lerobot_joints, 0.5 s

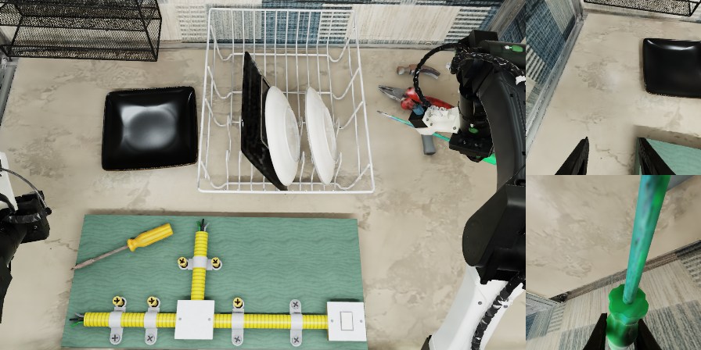R joints -8 121 117 -87 23 -67, 387 -426 159, -10 -39 -92, 87 -48 12, 24. L joints 13 53 39 -26 3 1, 296 364 175, 74 13 -66, 17 -99 1, 43. Camera 14 -6 881, 42 -3 -91, -3 -100 2
{"right_j1.pos": -7.5, "right_j2.pos": 120.7, "right_j3.pos": 116.9, "right_j4.pos": -87.4, "right_j5.pos": 23.4, "right_j6.pos": -66.8, "right_grip.pos": 26, "left_j1.pos": 12.7, "left_j2.pos": 53.5, "left_j3.pos": 39.2, "left_j4.pos": -25.8, "left_j5.pos": 2.8, "left_j6.pos": 1.4, "left_grip.pos": 47}

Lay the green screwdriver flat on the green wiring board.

{"right_j1.pos": 7.6, "right_j2.pos": 89.9, "right_j3.pos": 83.8, "right_j4.pos": -89.0, "right_j5.pos": 34.7, "right_j6.pos": -61.8, "right_grip.pos": 0, "left_j1.pos": 12.7, "left_j2.pos": 53.5, "left_j3.pos": 39.2, "left_j4.pos": -25.8, "left_j5.pos": 2.8, "left_j6.pos": 1.4, "left_grip.pos": 48}
